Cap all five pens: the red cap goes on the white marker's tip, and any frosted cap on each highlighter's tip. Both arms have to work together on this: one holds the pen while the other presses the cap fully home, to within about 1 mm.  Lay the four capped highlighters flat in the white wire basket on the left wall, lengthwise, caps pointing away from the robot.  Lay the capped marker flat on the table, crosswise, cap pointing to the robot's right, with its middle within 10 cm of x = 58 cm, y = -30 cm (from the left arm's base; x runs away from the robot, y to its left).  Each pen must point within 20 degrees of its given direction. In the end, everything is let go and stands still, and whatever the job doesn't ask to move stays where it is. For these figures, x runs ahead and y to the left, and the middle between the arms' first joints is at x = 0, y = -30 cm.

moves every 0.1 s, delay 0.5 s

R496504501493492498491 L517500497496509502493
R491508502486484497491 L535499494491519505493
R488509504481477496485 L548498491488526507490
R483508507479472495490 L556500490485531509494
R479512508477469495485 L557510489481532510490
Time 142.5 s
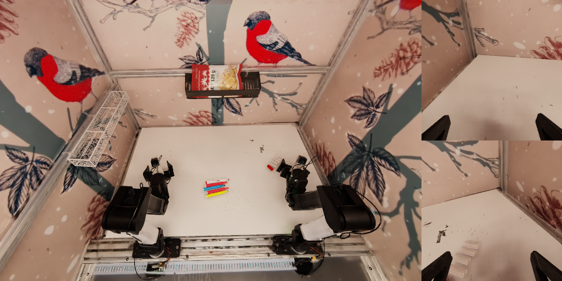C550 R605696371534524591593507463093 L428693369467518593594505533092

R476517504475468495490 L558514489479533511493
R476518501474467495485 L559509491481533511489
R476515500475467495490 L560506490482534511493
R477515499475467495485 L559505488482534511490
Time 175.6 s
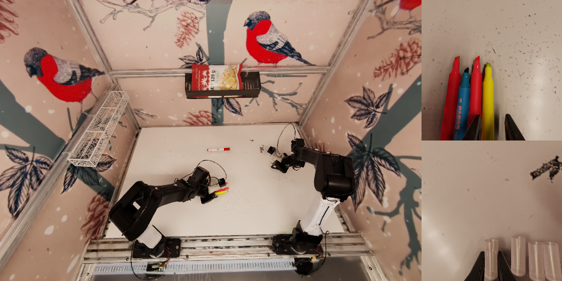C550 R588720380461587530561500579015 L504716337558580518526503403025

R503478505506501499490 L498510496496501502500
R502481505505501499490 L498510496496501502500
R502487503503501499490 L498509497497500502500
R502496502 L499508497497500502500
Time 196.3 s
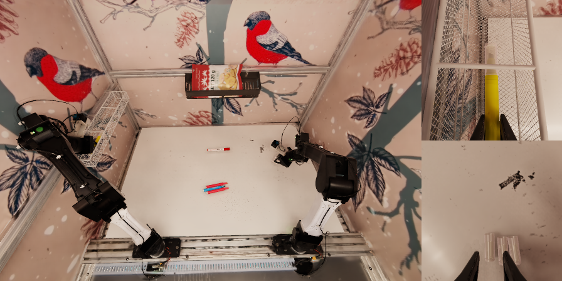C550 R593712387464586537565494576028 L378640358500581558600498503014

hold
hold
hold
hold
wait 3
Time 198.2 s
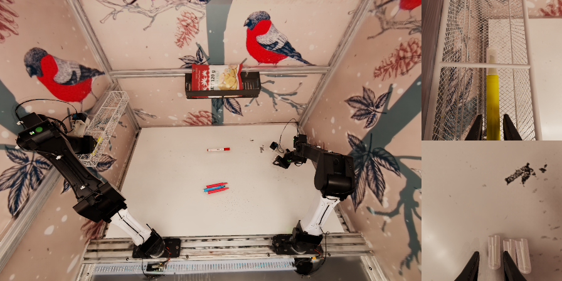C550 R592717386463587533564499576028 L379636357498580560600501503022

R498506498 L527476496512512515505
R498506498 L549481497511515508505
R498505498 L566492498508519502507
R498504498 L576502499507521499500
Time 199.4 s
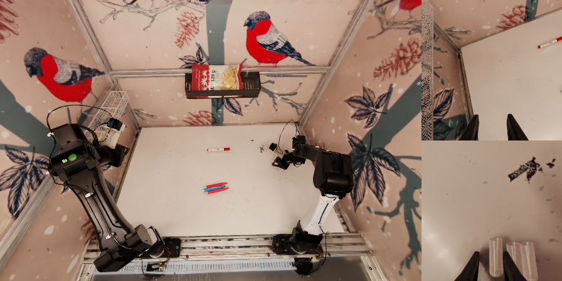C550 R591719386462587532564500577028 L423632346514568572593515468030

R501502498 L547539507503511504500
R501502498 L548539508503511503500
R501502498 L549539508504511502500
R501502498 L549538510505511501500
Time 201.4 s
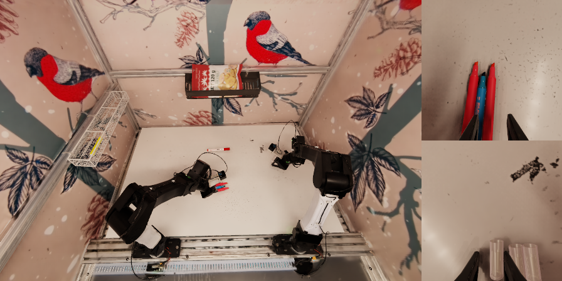C550 R591720385462587531564500577028 L505711342556580519530502404030

R501502498 L499502500503501499500
R501502498 L499502500
R501502498 L499502500
R501502498
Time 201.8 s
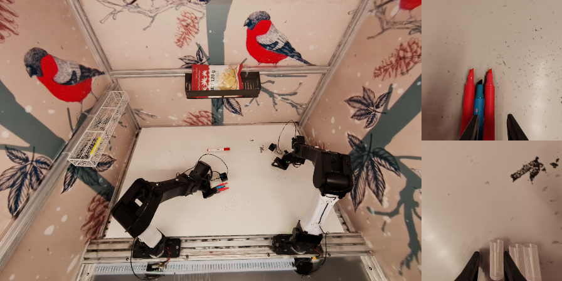C550 R591720385462587531564500577028 L507711342560578519526504403030

R501501498 L501498502
R501502498
R501502498
R501502498
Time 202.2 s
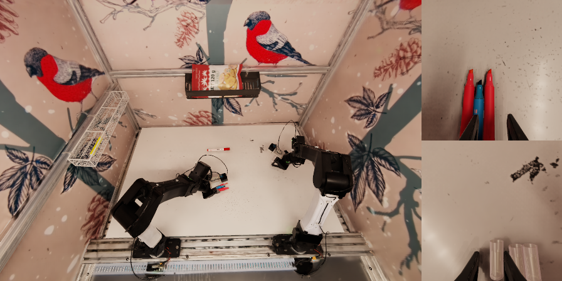C550 R591720385462587531564500577028 L507712342560578519525505403030

R501501498
R501501498499500500479 L498505498498500501500
R501500498499500500479 L498510497497500502500
R501500499499500500490 L497513496496500503500
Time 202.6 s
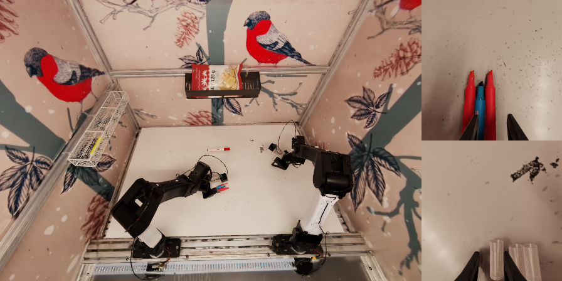C550 R591720385462587531564500577028 L507712342561577520524506403030

R502499499499500499494 L497516496495500503500
R502492501501500499494 L497516496495500503500
R502486502503500499494 L497515496496500503500
R503476505506500498490 L497513496496500503500
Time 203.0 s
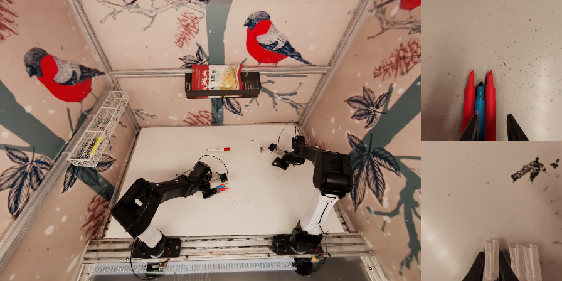C550 R590720385462587531564500577014 L507712342561577520524506403030

R503466507508500498490 L497512496496500503500
R503467507508500498490 L497511497497500502500
R503469507508500498490 L498510497497500502500
R503476506506500498490 L498509497497500502500
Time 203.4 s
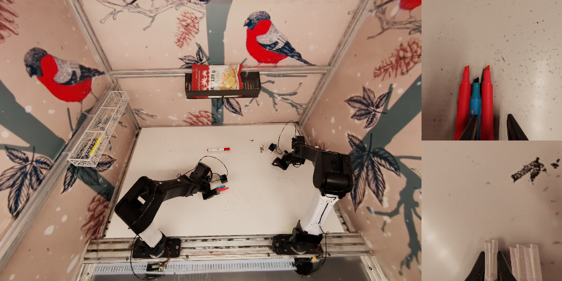C550 R590720385462587531564500577014 L506716341559579517524503403030

R502481505505500499490 L498508497497500502500
R502482505505500499490 L498506498
R502482505505500499490 L499505498
R502483505504500499490 L499504498
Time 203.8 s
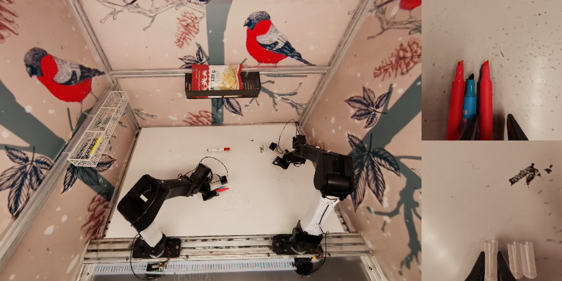C550 R591717386462586534564498577014 L506718341557580515524501403030

R501488504503500499490 L499504498
R501494503 L499504498
R501497503 L499504499
R501497503 L499502499
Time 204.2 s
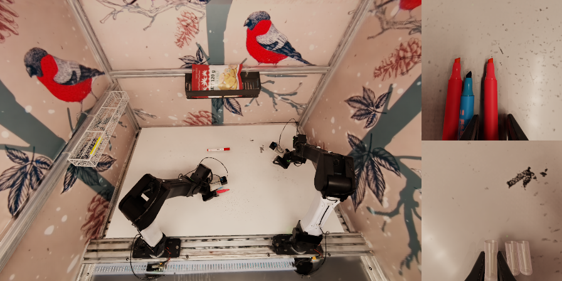C550 R591715386463586535564497577014 L506719340557581515524500403030

R501497504
R501497504
R501497503
hold
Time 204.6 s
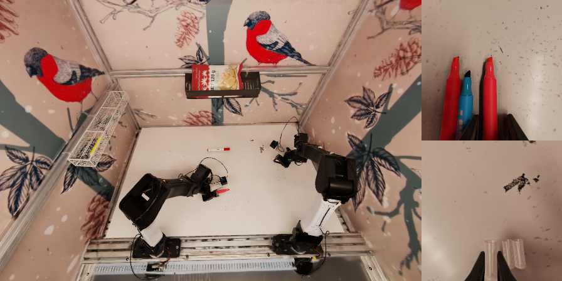C550 R591713386463586536564495577014 L506720340557581514524500403030

hold
hold
hold
hold
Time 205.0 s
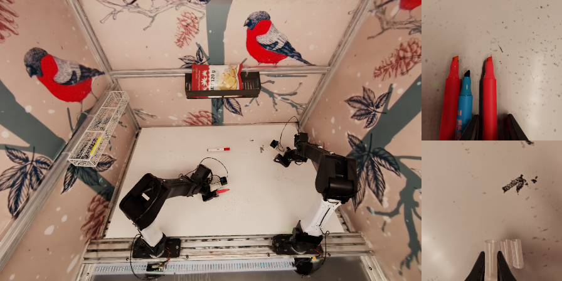C550 R591712387463585537564494577014 L506720340557581514524500403030

R494490498502497500490 L499500500500500500477
R488479496505494500490 L500500500500500500477
R474477490511486500490 L500499500500500500489
R461480486516478500490 L500498500501500500494
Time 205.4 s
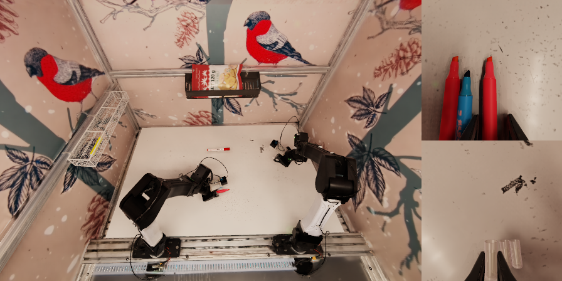C550 R591712387464585537564494577014 L506720340556581513524499403030

R451492479518473500490 L501492501502500499494
R448500479519470501490 L503485503504500497494
R448499481521470501490 L504475505507500495490
R448495485523469502490 L506465507509500493490
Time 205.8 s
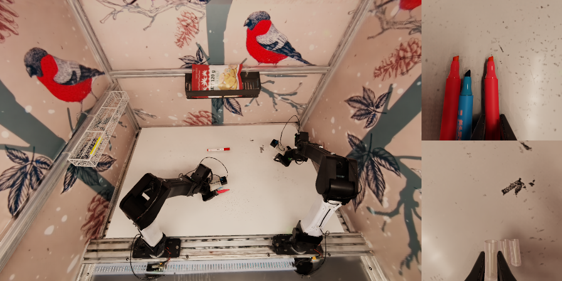C550 R590707387464584540561489578014 L506720340556581513524499403014

R448492486525469502490 L505461505509491494490
R448492486525469502490 L503464501506483496490
R448493484525469502490 L499469498502475498490
R448493483525469502490 L497475494499470500490
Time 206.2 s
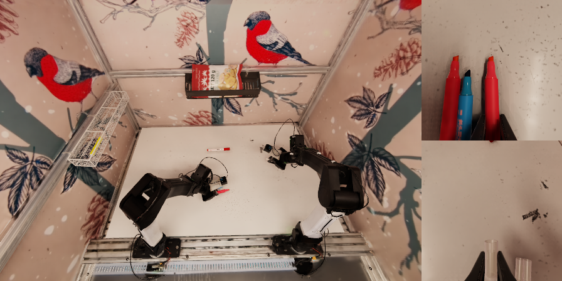C550 R575705379453578541539476589014 L505720340556582513524499403014

R448493482525469502490 L493478496498467501490
R449493481524469502490 L491478497498465501490
R449492481524469502490 L490477498498464501490
R450493480524469502490 L490474500499463500490
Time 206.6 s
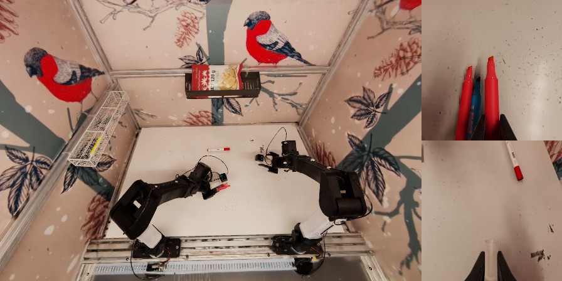C550 R560703374441569541512457589014 L507710340558578523533503406014

R450495478524469502490 L493475505501472499490
R451498476523470502490 L496477510504480497490
R457503476518474502490 L497482511505487497490
R462508476513477502490 L499484509506492496490
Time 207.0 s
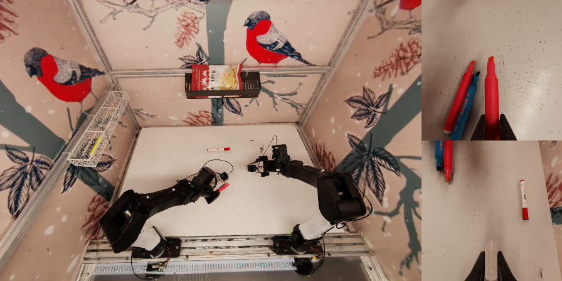C550 R545701369429561536486439578014 L506706335547582532557500418014

R470513477507482501490 L503483509506495496490
R474515477503486501490 L504482509507496496490
R484513483501491501490 L504484508506497496490
R491512489500494501490 L505488506505498496490
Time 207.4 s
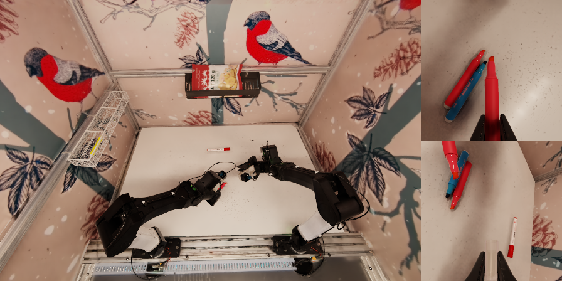C550 R530697363419553527467422554014 L504704334537585538572499431014

R497513493498496501490 L504492505503499497490
R498513493498497501490 L504496504
R498513493497497501490 L503497502
R498513494497497501490 L502498501
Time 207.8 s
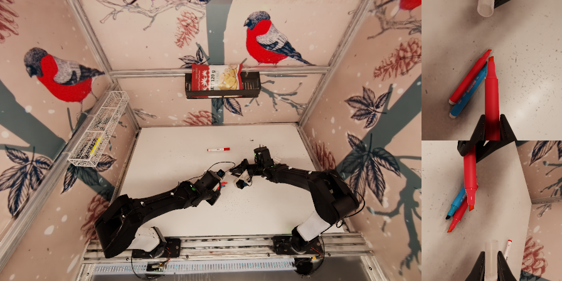C550 R521697358416551519460419543014 L503702335536584541575500434014

R499512494497498501490
R499507495
R499501497
hold
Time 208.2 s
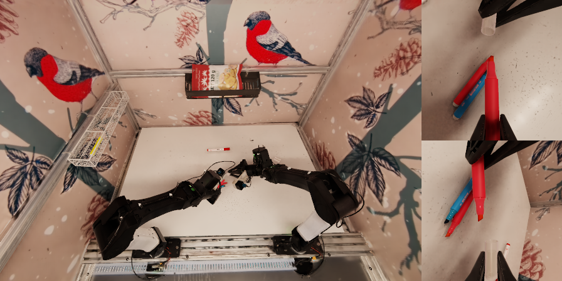C550 R521697358416551518460418542014 L504700337538582544576500435014

hold
hold
hold
hold
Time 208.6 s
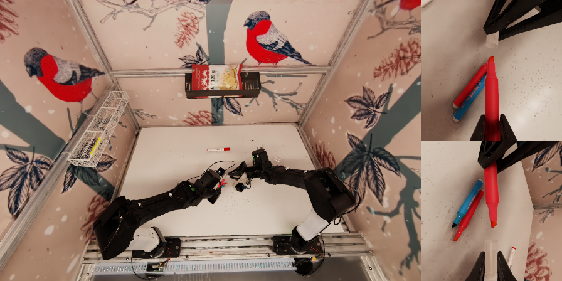C550 R521700356415551515460419543014 L504700337538581544576500435014

R497500497500499500490
R494500494500498500490
R492500492500497500490
R491500492500497499490
R492500492500497499490
R491501490499497499490
R492501491499497499490
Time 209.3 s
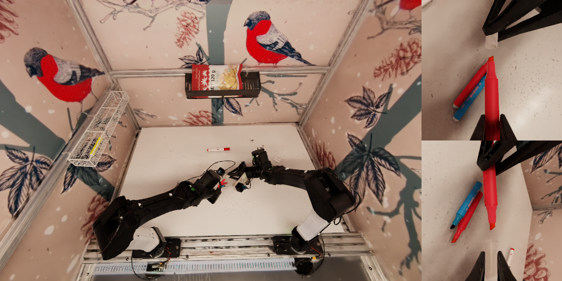C550 R520700355415550514459419542014 L504700337538581544576500435014

R492501491499497499490
R492499491500498499490 L503498502501501499490
R490498490501498498490 L505497503502501498490
R487495483499494501490 L513486510506500493490
